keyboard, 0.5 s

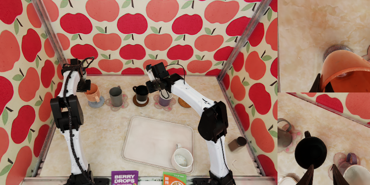R 84 710 625, -29 77 57, 89 -1 46, 35. L -317 772 632, -3 96 29, 100 1 8, 8. Camera 879, 2 78 63, 100 -2 0

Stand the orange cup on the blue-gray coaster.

R> x1 L> f10 x8
